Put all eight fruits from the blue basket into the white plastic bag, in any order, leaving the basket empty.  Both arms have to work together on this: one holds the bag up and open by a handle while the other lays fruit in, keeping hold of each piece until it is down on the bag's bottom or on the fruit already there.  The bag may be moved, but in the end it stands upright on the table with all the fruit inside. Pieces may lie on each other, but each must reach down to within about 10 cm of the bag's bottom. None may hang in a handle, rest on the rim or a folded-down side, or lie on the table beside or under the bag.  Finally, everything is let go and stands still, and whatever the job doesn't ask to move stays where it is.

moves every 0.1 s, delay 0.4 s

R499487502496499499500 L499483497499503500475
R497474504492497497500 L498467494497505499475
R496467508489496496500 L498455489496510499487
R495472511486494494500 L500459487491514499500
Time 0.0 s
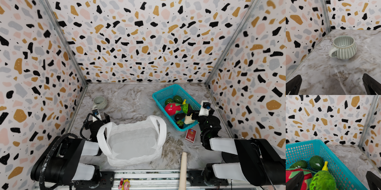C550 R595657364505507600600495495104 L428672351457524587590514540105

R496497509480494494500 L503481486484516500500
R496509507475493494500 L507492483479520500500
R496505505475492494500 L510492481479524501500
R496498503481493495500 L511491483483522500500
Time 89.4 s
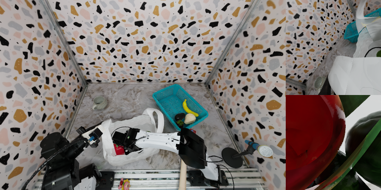C550 R494695298501600499594500534066 L460624315553517583563558448007

R491410511509500515500
R491421508507500515500
R492420508508500516500
R493421507508500516500
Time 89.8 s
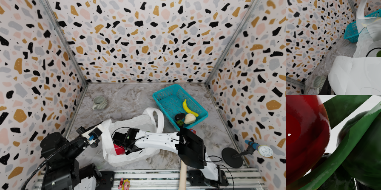C550 R496692299504600501594496534066 L460624315553518583564557448007

R492413507509501518500
R491425505507501517500
R492420504508501518500
R493418504508501519500
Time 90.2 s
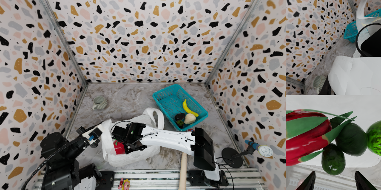C550 R495674302496600509594501534066 L460624315553518583563557448007

R491410505509502522500
R494423503507502520500
R496419503508502521500
R496418505509503523500
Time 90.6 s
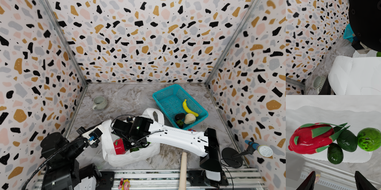C550 R493659305486598517594508533066 L460624314553518583563558447007

R493409508511504528500
R496424505508503524500
R498424508509504527500
R497423513510505529500
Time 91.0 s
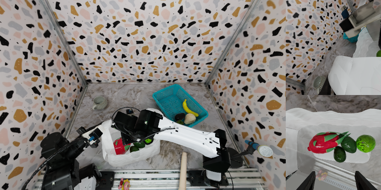C550 R490643307474593524593518531066 L460624314553518583562558447007

R498419519512507533500
R499430516510505529500
R501430520510506530500
R507427526509508532500
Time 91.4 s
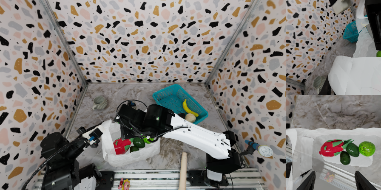C550 R490630309463587532591528529066 L460624314553518583562558447007

R514422534509511534500
R512428526508508530500
R515430522506507527500
R518436519504507524500
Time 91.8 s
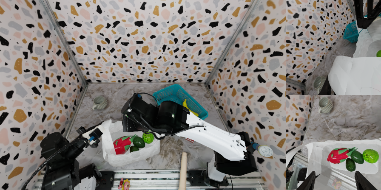C550 R491620316452577541588541525066 L460624314553517583562558448007

R522440520503507523500
R530440522501508522500
R533440519500508521500
R534443516500507520500
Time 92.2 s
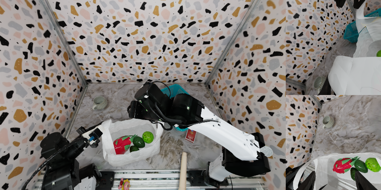C550 R497612326448569550584552515066 L460624314553517583562558448007

R536455512498507517500
R537467509496507514500
R536472508495507513500
R534481506494506511500
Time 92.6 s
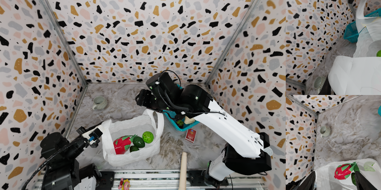C550 R507607337451568555581558501066 L460624314553517583562558448007

R531488505493506510500
R529493503493505509500
R527496502493505508500
R525498501494505507500
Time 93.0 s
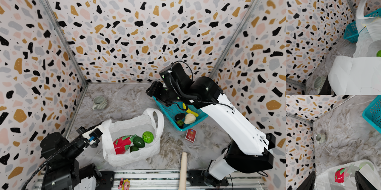C550 R519609345457572554579559484066 L460624314553517583562558448007

R523498501494505507500
R522500501494506506500
R521501503494506505500
R520504503494506504500
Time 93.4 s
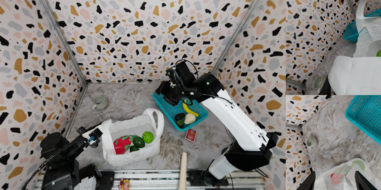C550 R530618349465581548578553467066 L460624314553517583562558448007

R519509504493506503500
R518515506491506502500
R516516507491505502500
R516517507490506501500
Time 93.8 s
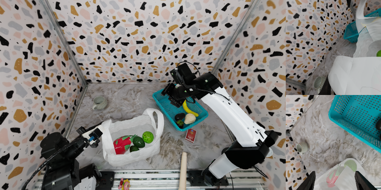C550 R539626351473587541576546453066 L460624314553517583562558448007

R517516506490506500500
R515513505491505500500
R517515505491506500500
R518515506491506499500
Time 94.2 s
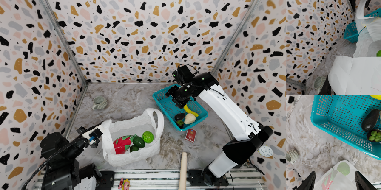C550 R548637354482593531573534441066 L460624314553517583562558448006

R517514506491506499500
R518517507491506498500
R519517508491506498500
R520515509493506497500
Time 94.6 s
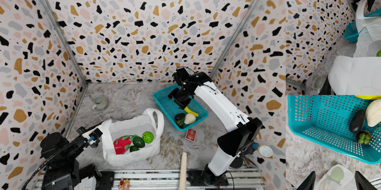C550 R555647356491598518570520431066 L460624314553517583562558448006

R519514510494505497500
R516511511497504498500
R513507510498503500500
R510502509500502500500
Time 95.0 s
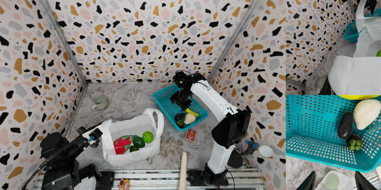C550 R562659358499600503565503424066 L460624314553517583562558448006

R505496508
R503495507503500502500
R502495508503500503500
R503497508503500503500
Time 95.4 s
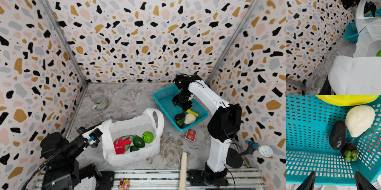C550 R568667360504600495561494421066 L460624314553517583562558448006

R502498508503500503500
R501498507503499503500
R501497508503499503500
R501497508503499503500
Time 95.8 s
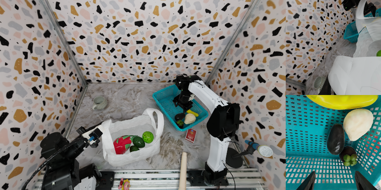C550 R570669361505600494560492420066 L460624314553517583562558448006

R501496508503499503500
R499494507504498503500
R498491506504498503500
R497490505504498503500
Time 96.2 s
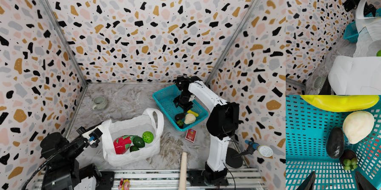C550 R571672361506600493559491420066 L460624314553517583562558448006

R497489505504498503500
R497489505504498503500
R497489505504499503500
R497489504503499503500
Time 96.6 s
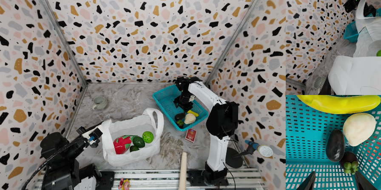C550 R572673362506600493559490420066 L460624314553517583562558448006

R497489504503500503500
R497490503503500503500
R498492501
R499494500
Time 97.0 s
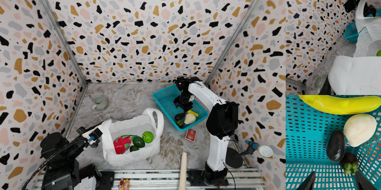C550 R572673362506600493560491421066 L460624314553517583562558448006

R499495500
R500497500
hold
hold
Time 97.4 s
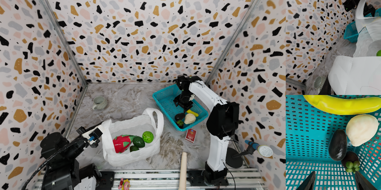C550 R571671363504600495560494421066 L460624314553517583562558448006

hold
hold
R502514497496503499512
R504527495492506499512
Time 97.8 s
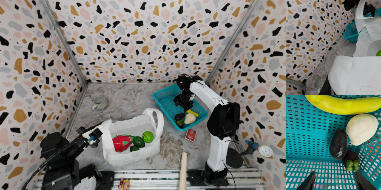C550 R571670363503600496560495421066 L460624314553517583562558448006

R506539493489508498506
R507550491486510497500
R505546491487508497500
R503543491489506497500
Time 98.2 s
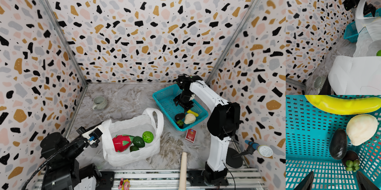C550 R571670363503600496560495420078 L460624314553517583562558448006

R502538492492505498500
R502533492493504498500
R502535492493504498500
R502534492494503499500
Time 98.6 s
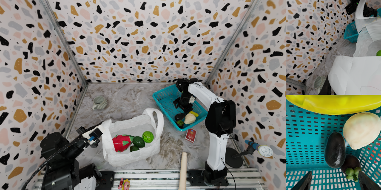C550 R573679362504599487555487417078 L460624314553517583562558448006

R502533492494503499500
R502531492495503499500
R502528493495503498500
R502528492495502498500
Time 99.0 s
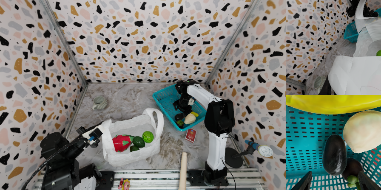C550 R574684361504599486553486417078 L460624314553517583562558448006

R502527493495502498500
R502528491494502498500
R502526492494502498500
R502524491494502498500
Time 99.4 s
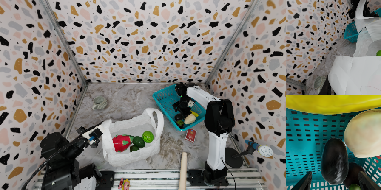C550 R574688361503599486553486416078 L460624314553517583562558448006

R502522491494502498500
R502520491494502498500
R502519491494502498500
R502519490494502498500
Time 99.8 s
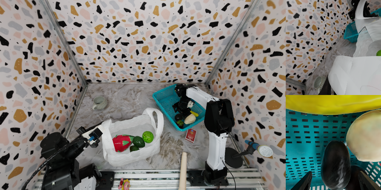C550 R574690361503599486553486416078 L460624314553517583562558448006

R502517491494502498500
R501510495497501499500
R500503499
hold
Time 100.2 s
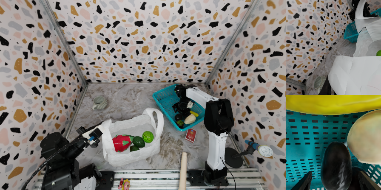C550 R574692360504599484552484416078 L460624314553517583562558448006

hold
hold
hold
hold
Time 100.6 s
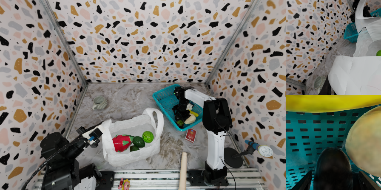C550 R574695358505598481551481416078 L460624314553517583562558448006

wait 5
R500499500500500500492
R500501500500500500492
R500501500500500500484
R500500500500500500484
R500500501500500500484
R500500501500500500484
R500500501500500500484
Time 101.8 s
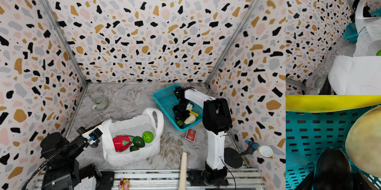C550 R574695358505598480551481416065 L460624314553517583562558448006

R500500501500500500484
R498484501502500501484
R496468502504500501492
R491447501509499502492
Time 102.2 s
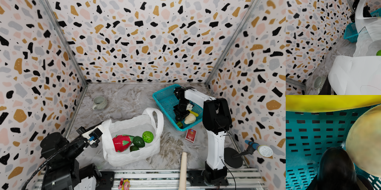C550 R574695358505598481551481416042 L460624314553517583562558448006

R488429500514498504492
R485421497518497505490
R483422495520496506490
R482427495520495506490
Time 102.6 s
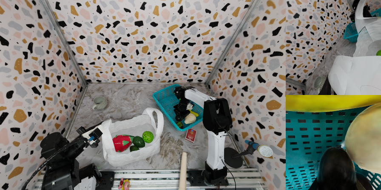C550 R574691359504598483551483416042 L460624314553517583562558448006

R481431496521494507490
R479433498522492507490
R477433500524491508490
R471433501525489509490
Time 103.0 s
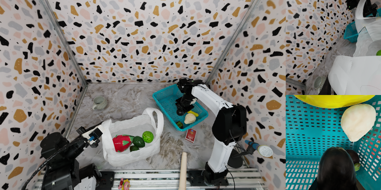C550 R570667358499600504555504416042 L460624314553517583562558448006

R466433503525487510490
R457435505525485510490
R451437506524483511490
R445441505522483512490
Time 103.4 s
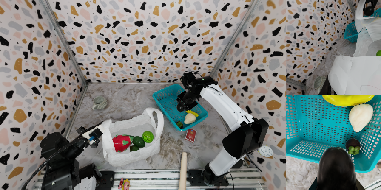C550 R564648354492597523560523423042 L460624314553517583562558448006

R443442504521483512490
R440444502520483512490
R437446501519482512490
R441456501516484511490
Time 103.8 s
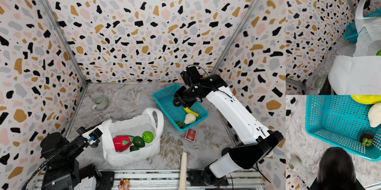C550 R551631353479590538567541439042 L460624314553517583562558448006

R446466501514486510490
R450471501512487509490
R451469498513487509490
R449466496514487510490
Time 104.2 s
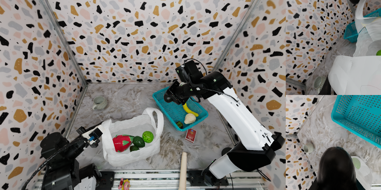C550 R534616349464581546571556458042 L460624314553517583562558448006

R450467493514486510490
R451469489514487509490
R453471487514487509490
R454472484513487509490
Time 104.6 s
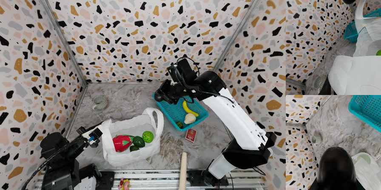C550 R522611345455577546573561470042 L460624314553517583562558448006

R457474482514487509490
R459475480514488508490
R461477477514488508490
R466481473513488506490
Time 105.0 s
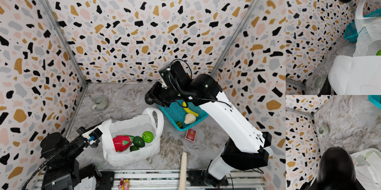C550 R510608337445572542574565484042 L460624314553517583562558448006

R471483470513488505490
R475481468513488506490
R480482467513488504490
R484485467513488502490
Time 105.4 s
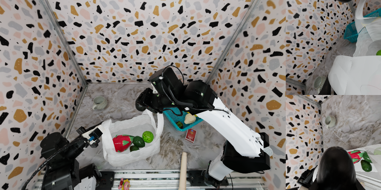C550 R499607326439570538575566497042 L460624314553517583562558448006

R486488470512488500490
R492499473511488494490
R497507476511488489490
R501517483510488484490
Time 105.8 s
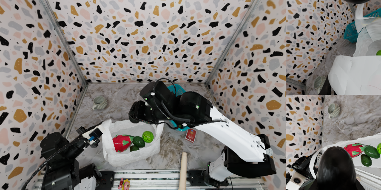C550 R494609313437570533577563512041 L460624314553517583562558448006

R501523489509488481490
R499531498508489479490
R497537502508489477490
R495540506507491478490
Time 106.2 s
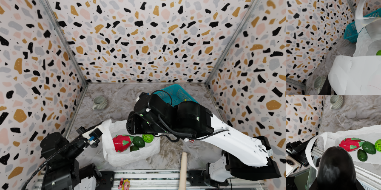C550 R494613303442576529581552526041 L460624314553517583562558448006

R494539509506492480490
R493530509506493485490
R494530510505495486490
R495532511504496487490
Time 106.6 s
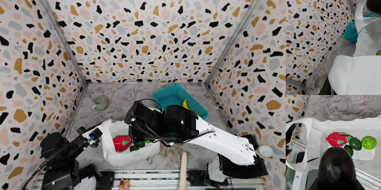C550 R495625302460588527589529535041 L460624314553517583562558448006

R496536512503497486490
R499541511502498485490
R503545510501499484490
R506547509500500483490
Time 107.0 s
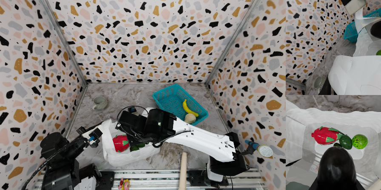C550 R496637303476593527591512540041 L460624314553517583562558448006

R509547509499502484490
R512547509499503485490
R515547508498503485490
R514545507498504487490
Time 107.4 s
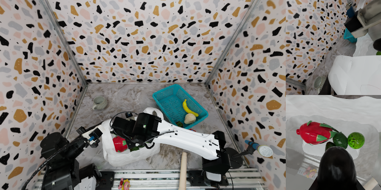C550 R497650304492596525591497541041 L460624314553517583562558448006

R513546507499505488490
R513548505498505488490
R513549504498506488490
R513547505499506489490
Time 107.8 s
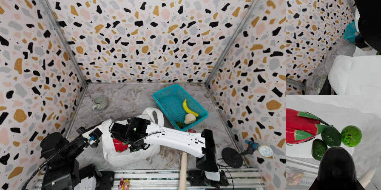C550 R503663305509597521591484539041 L460624314553517583562558448006

R513543504499506490490
R508530504500504494490
R506526504500504495490
R506524504501503496490
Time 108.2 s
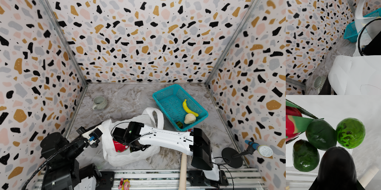C550 R508677305522596517589473536041 L460624314553517583562558448006

R508526504500503495490
R509526503500503494490
R506522504500502496490
R504522503500502496490
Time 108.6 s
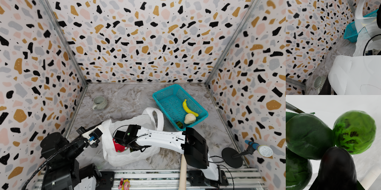C550 R510684305528595515589469534041 L460624314553517583562558448006

R504522503500502497490
R505522503500502497490
R506522503500502496490
R506522503500502496490
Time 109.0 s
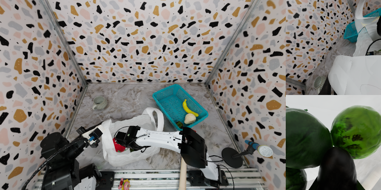C550 R512688305530594514588467532041 L460624314553517583562558448006

R505520504500502496490
R504517504500501497490
R504514504
R504511504
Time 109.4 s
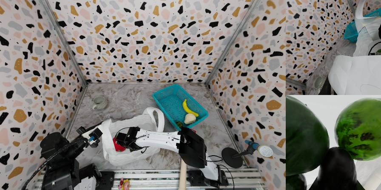C550 R513691305531594514588466532041 L460624315553517583562559448006

R504510504
R503509504
R503509504
R503508503
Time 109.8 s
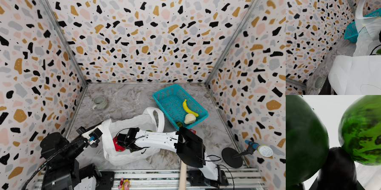C550 R513693305532594514588465532041 L460624315553517583562559448006

R503506503
R502504502
R502504501
R501504501
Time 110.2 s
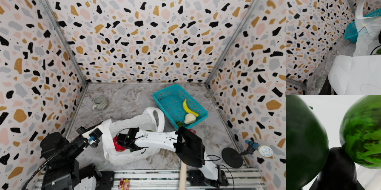C550 R513694305533593513588465531041 L460624315553517583562559448006

R501504501
R501504501
R501503500
R501503500
R501503500
R501503500
